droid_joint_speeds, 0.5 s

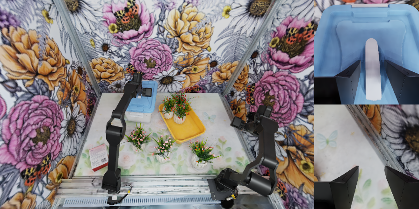R joints -31 72 66 -55 0 0, 260 -465 190, 42 -27 -87, -52 -85 1, 43. L joints -13 126 125 -47 -5 -5, 569 185 195, 66 -7 -74, -11 -99 0, 39. Camera -141 89 882, 65 -3 -76, -2 -100 2

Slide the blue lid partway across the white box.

[0.00, 0.00, 0.00, 0.00, 0.00, 0.00, 0.50, 0.00, 0.00, 0.00, 0.00, 0.01, 0.01, 1.00]
